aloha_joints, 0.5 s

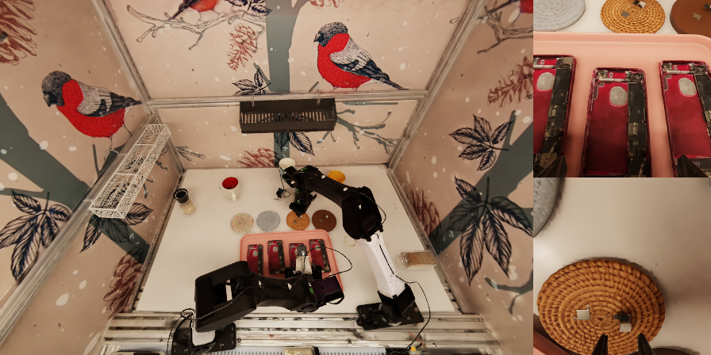R joints 28 137 118 -71 1 -23, 411 -92 39, -1 -1 -100, 77 -63 0, 21. L joints -82 108 60 -24 -46 -71, 173 -43 51, 74 -9 -66, -8 -100 4, 78. Camera -104 80 863, 67 -4 -74, -11 -99 -4
[-1.430, 1.893, 1.046, -0.418, -0.803, -1.238, 0.84, 0.481, 2.393, 2.067, -1.242, 0.016, -0.407, 0.23]

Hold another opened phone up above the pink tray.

[-1.298, 1.608, 0.792, -0.420, -0.728, -1.118, 0.85, 0.591, 2.017, 1.717, -1.268, 0.017, -0.377, 0.24]
